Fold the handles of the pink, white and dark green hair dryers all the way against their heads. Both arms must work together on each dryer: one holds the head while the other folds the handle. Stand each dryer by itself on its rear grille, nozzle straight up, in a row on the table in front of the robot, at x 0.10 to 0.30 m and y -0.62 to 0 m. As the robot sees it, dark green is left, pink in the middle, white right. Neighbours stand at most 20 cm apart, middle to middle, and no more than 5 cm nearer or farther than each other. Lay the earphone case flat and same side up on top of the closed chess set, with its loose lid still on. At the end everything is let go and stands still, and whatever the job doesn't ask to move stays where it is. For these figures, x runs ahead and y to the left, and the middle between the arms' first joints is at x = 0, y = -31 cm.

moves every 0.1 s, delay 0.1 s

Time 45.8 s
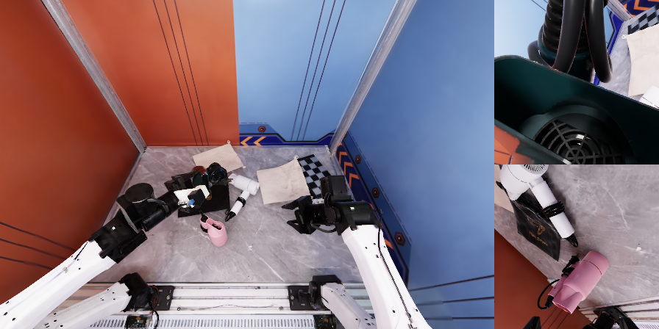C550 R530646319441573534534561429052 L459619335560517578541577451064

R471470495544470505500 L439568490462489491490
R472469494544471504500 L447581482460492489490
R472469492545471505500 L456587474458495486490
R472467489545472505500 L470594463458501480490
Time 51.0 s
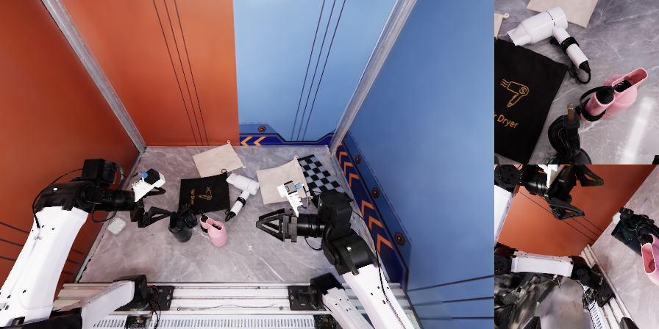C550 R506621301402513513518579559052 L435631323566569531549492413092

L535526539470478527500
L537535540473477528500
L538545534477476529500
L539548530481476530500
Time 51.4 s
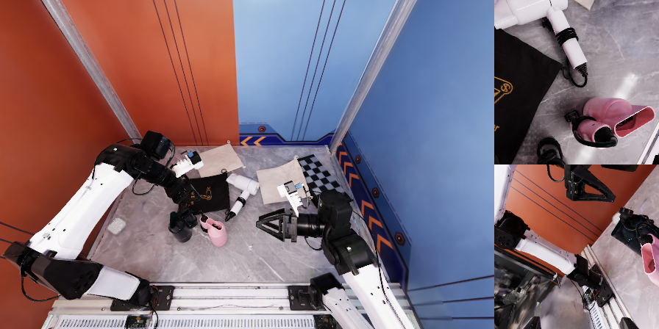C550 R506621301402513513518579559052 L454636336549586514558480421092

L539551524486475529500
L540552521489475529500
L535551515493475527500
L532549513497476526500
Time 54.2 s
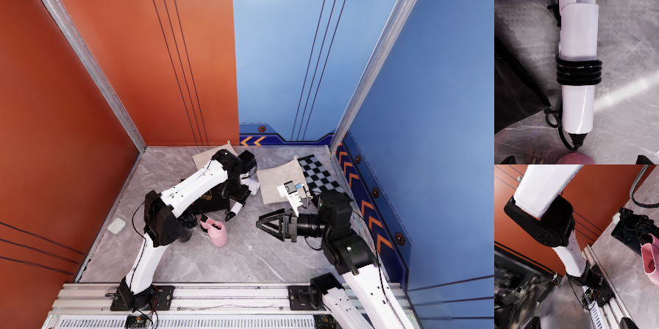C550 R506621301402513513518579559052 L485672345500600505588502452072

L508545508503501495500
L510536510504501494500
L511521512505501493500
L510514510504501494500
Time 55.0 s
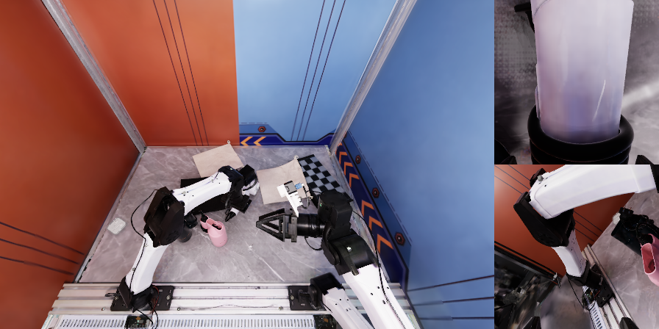C550 R506621301402513513518579559052 L486691347502600507588501452072

hold
hold
L499501498
L499500498
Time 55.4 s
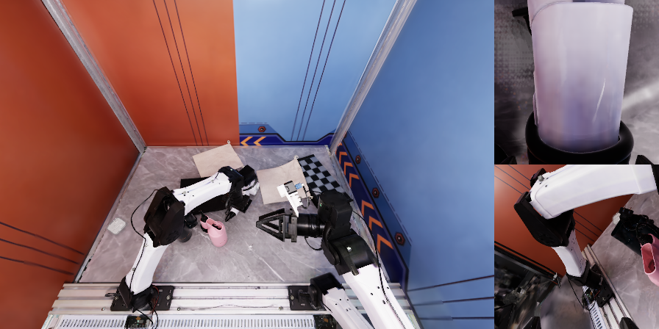C550 R506621301402513513518579559052 L486692348503600508588501452071

hold
hold
L500498500
L500498500
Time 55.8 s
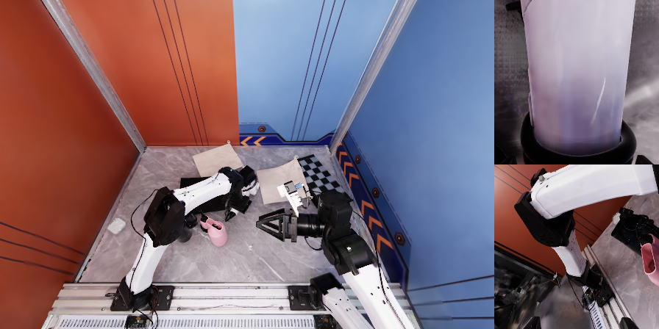C550 R506621301402513513518579559052 L486692347503600507587501451072

L500498500
L500497500
L500497500
L500497501
L500497501
L500497501
L501497500
L501497500
L501497500
L500498500
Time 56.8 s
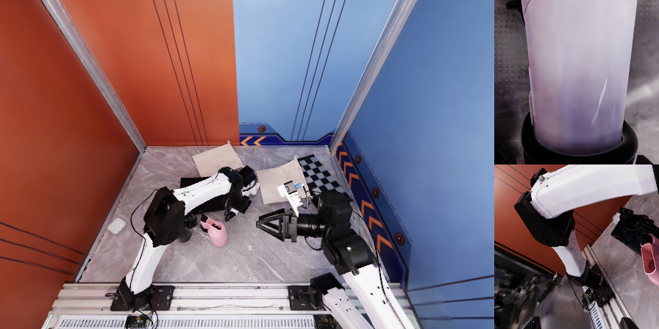C550 R506621301402513513518579559052 L486692347503600507587500451071

hold
hold
hold
hold
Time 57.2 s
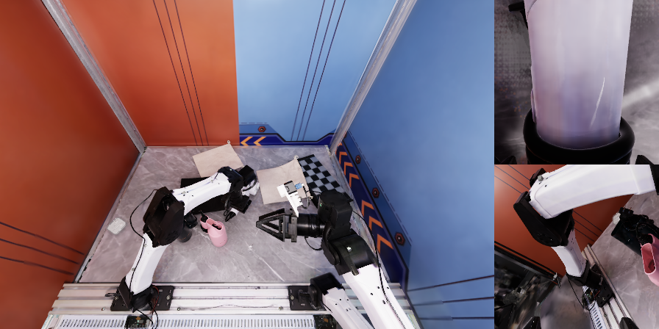C550 R506621301402513513518579559052 L486692347503600507587500451071

hold
L500501500500500501460
L500501500500500501460
L500501500499500501460
L501500500499500500466
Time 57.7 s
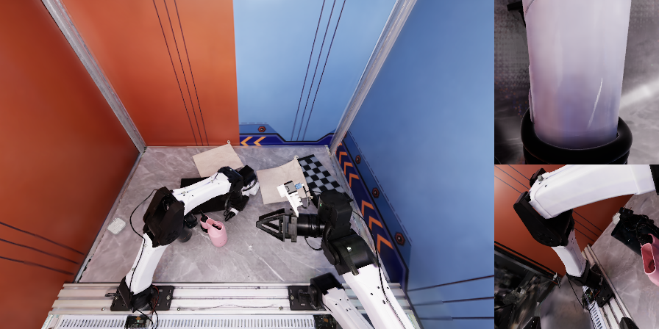C550 R506621301402513513518579559052 L486692347504600507587500451033

L501500500499500500467
L501500500500500500467
hold
hold
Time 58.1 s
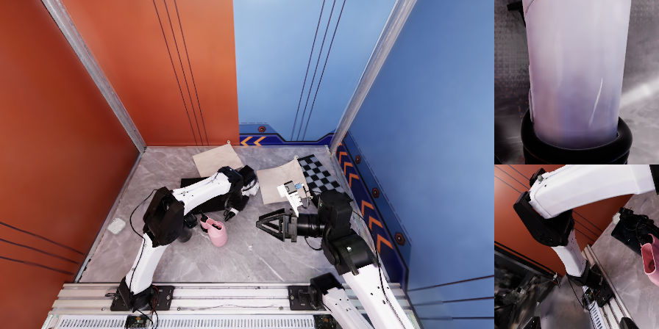C550 R506621301402513513518579559052 L486691347503600506587500451033

hold
hold
hold
L501488501
L501475501
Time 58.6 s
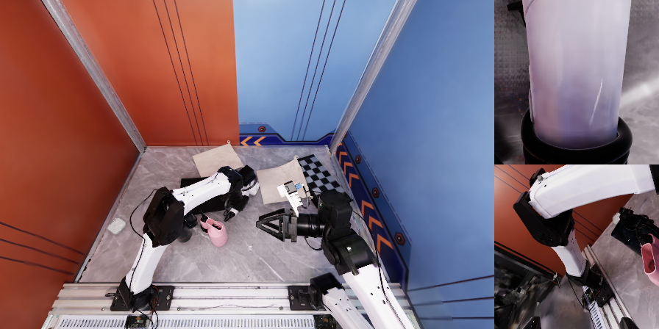C550 R506621301402513513518579559052 L486691347503600506587500451033

L502456503
L503442506
L502447514509507500490
L497460520513515503490
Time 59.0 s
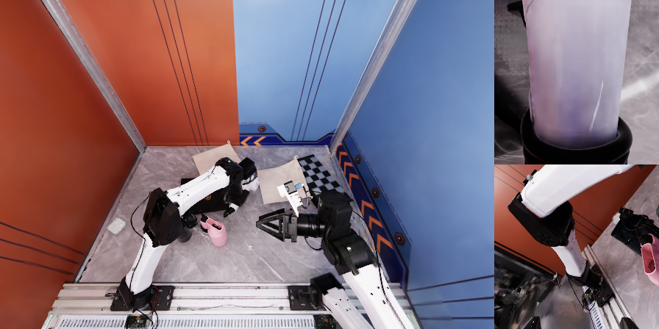C550 R506621301402513513518579559052 L487677347504600506587499451033

L489475522517522508490
L486478525520527511490
L484470523523530511490
L483459520526532511490
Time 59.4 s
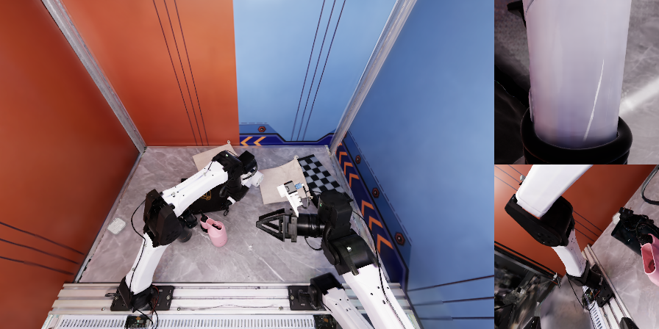C550 R506621301402513513518579559052 L484672350500599514575509435033

L481443512527532510490
L481432508528533509490
L478427498527534509490
L475429489525534511490
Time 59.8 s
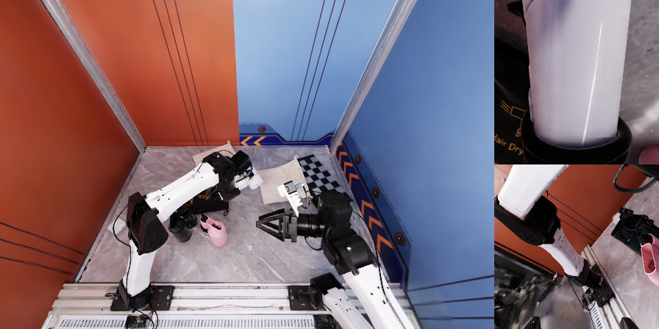C550 R506621301402513513518579559052 L476662350494596528549528417033

L471434478523534512490
L470439472521533512490
L468446464519534511490
L469450460517534510490
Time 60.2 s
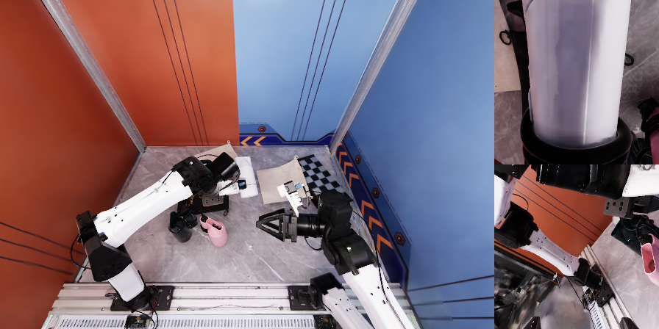C550 R506621301402513513518579559052 L466646338495590543512543411033

L472459456515535507490
L477467454514536504490
L486478459512534501490
L494484464511532498490
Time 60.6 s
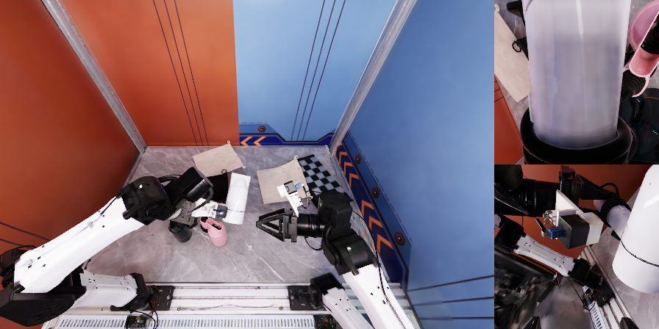C550 R506621301402513513518579559052 L455635321505586551475551418033

L504489475509526495490
L511492482507522493490
L516492493506514492490
L518492501505508491490
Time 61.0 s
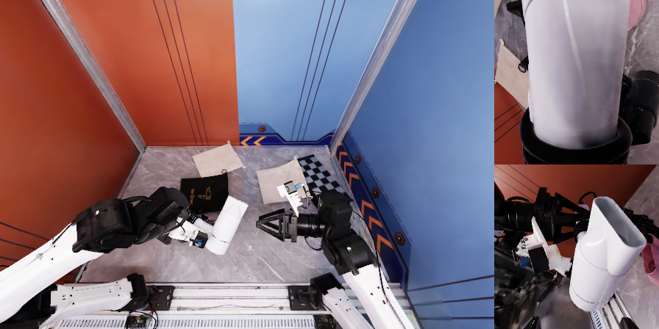C550 R506621301402513513518579559052 L450633310515584552452552430033

L518492505505503490490
L517492507505501490490
L517491507505500489490
L517491507505500489490
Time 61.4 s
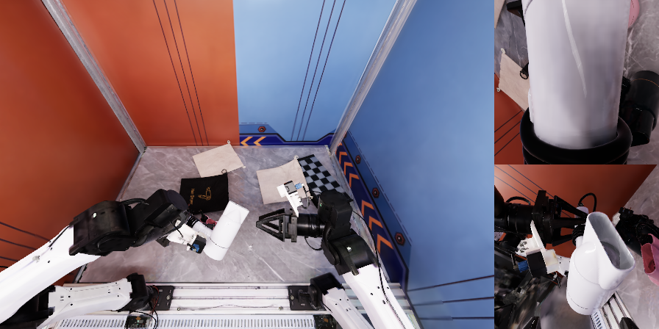C550 R506621301402513513518579559052 L451633309517584551448552432033

L516490506505500490490
L513490505504500491490
L511491505503500492490
L508494505502499494490
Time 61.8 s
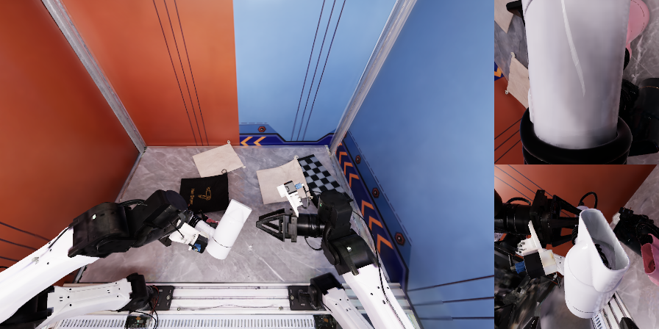C550 R506621301402513513518579559052 L453632310522582553450556434033

L505497503501499496490
L502499502
hold
hold
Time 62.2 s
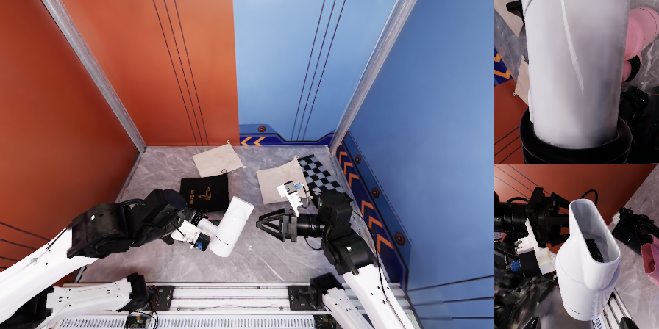C550 R506621301402513513518579559052 L455631310526580555453560435033

hold
hold
R491504501501500500540
R483508502501499501540
R470511504502499502523
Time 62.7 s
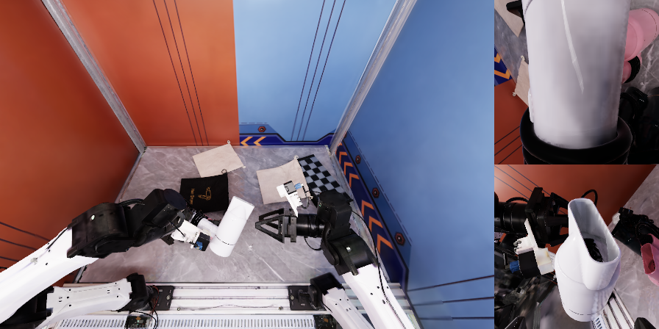C550 R505621300402513512518579559081 L455631310526580554453560435033

R462509509503501502500
R460504513503503503500
R463498516504506503500
R474494516505507503500
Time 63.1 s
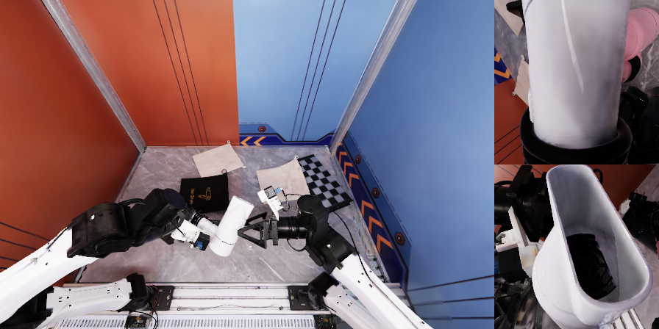C550 R493627299401514506515580558093 L455631310526580555453560435033

R483493513505506503500
R492490510505505504500
R495490507504503503500
R497492504503502503500
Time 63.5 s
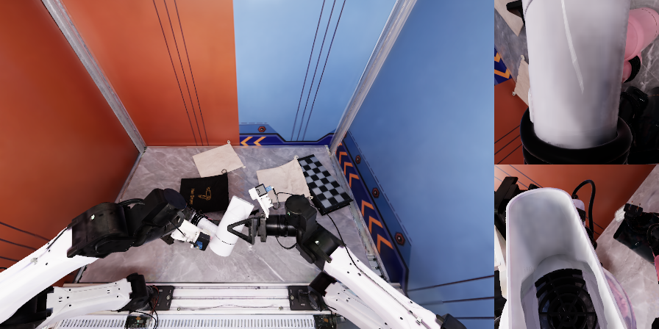C550 R488628302402514510517579558093 L455631310526580555453560435033

R497494502502501502500
R498494501502501502500
R498495501
R498496501
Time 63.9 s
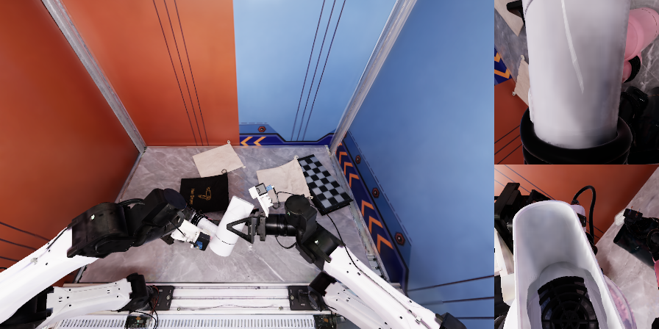C550 R487627303401513511517579559093 L455631310526580555453560435033

R499497501
hold
hold
hold
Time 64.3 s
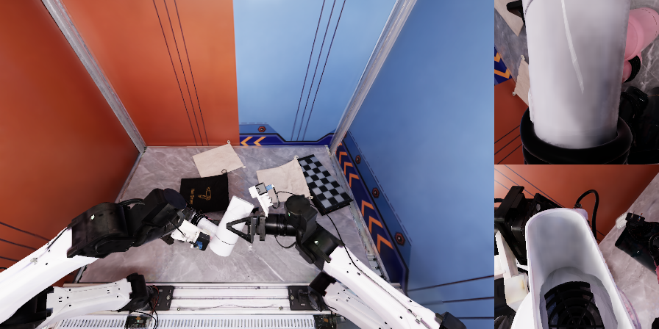C550 R487626303401512512517579560093 L455631310526580555453560435033

R500500500500500500460
R500500500500500500460
R500500500500500500460
R500500500500500500460
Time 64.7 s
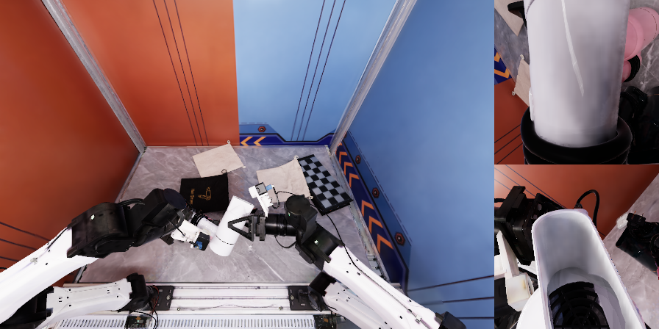C550 R487626303401512512516579560065 L455631310525580554453559435033

R500500500500500500460
R500500500500500500460
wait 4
L500500500500500500519
L500500500500500501519
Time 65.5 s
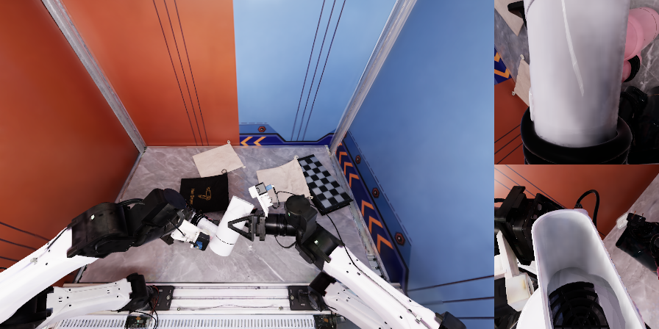C550 R487626303401512512516579560065 L455631310525580554453559435033

L500500500500500501518
R500494499 L498504498499501503500
R500491498504499503490 L498505499499501504500
R500490498504499503490 L498506499499501504500
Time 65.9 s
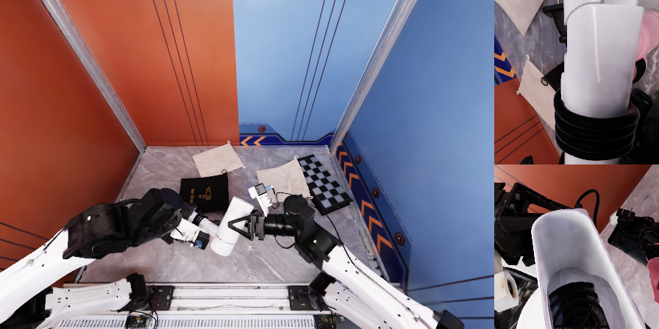C550 R487629304402515513520580557065 L456630311528578556456562435051

R500490498504499503490 L498505499499501504500
R500490498503499503490 L495496492499501504500
R500491498503499503490 L492486485499501504500
R500491498503499503490 L490478481
R500492498503499502490 L486477481
R500495498 L479496480498498504500
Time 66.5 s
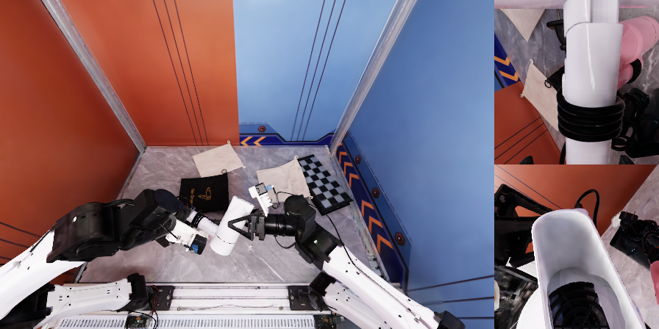C550 R487628304402513513519579558065 L456624307530578555454562437051

R500498499 L475513479498499505500
L467528473498501506500
L463533468498503505500
L466529472499503504500
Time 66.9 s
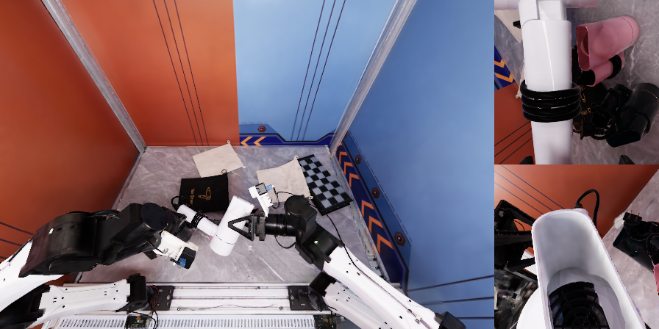C550 R487627303402512513517579559065 L450626299530580552450560437051

L471525478499501504500
L485527496500499504500
L496532509500497504500
L505540522500497504500
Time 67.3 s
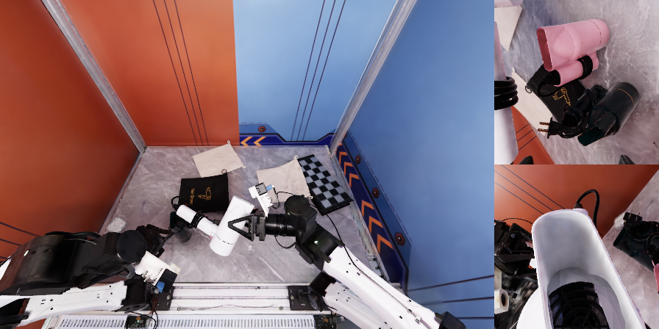C550 R487627303402512512517579559065 L442633292532580551448559439051

L514541526
L515525521501504499500
L515508514502507498500
L514489517501511498500
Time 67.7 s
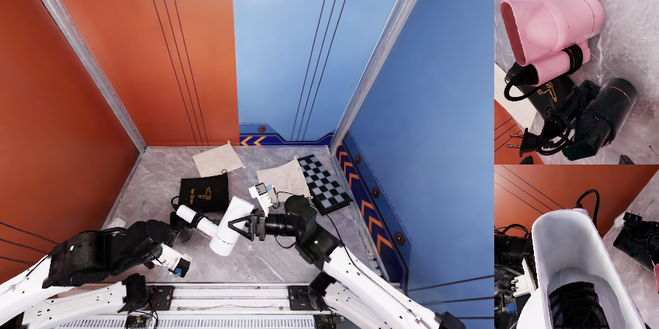C550 R487627303402512512517579559065 L443644299525582552449557435051

L511484522499513501500
L514477528498516503500
L520474527498521503500
L524476524497525504500
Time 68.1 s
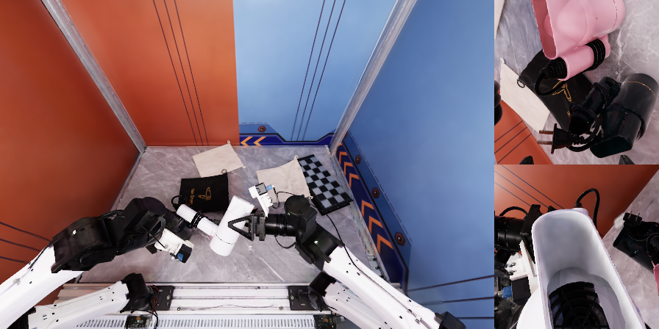C550 R487627304402512513518579559065 L444639307527583549445555437051

R499500498 L527475524497527504500
R499499497 L532478520497529504500
R498499495499497500490 L537480516497529503500
R498499494499496500490 L544486507497526502500
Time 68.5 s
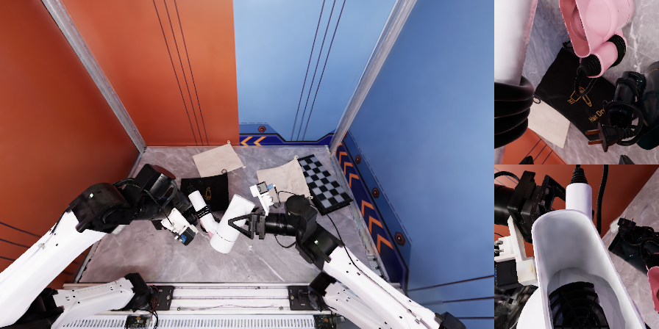C550 R487627305402513516519578559065 L451632317528588539429547448051

R499499495499497500490 L548492501496523501500
R499500495499497500490 L546500492497516500500
R499499496 L542505486497510499500
R499498499 L530507485497506499500
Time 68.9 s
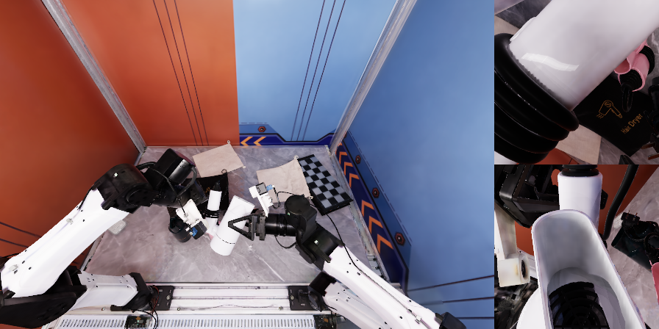C550 R487627303402513512518579558065 L464629319533589532419544462051

R500497503 L521506489498502499500
R501498507502504501490 L511505495
R501498508502504501490 L507505498
R501498508502504501490 L506505498
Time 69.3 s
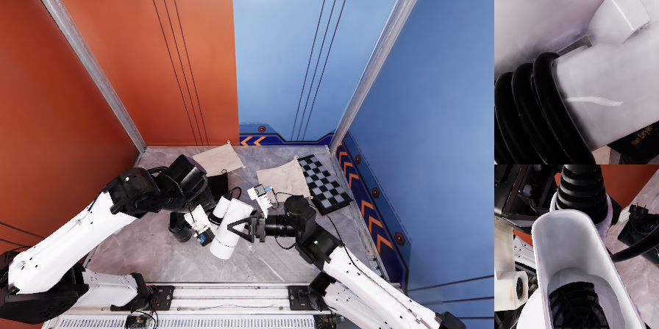C550 R487627302401513509516579559065 L470629316534589531418544464051

R501498507501504501490 L506505498
R501498506501503501490 L505505497
R501498505 L505506496
R501499504 L505506496497502500500
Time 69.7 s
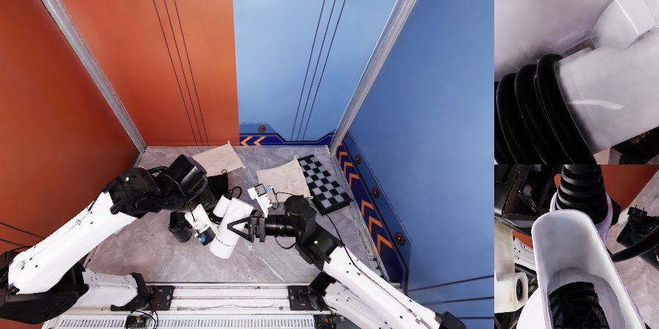C550 R487627302401513510516579559065 L470629316535588532419545463051

R500499503 L505506496497502500500
R500499503 L494496497497502500500
R500499502 L483487498497502500500
R502499503503502500490 L467475499497499499500
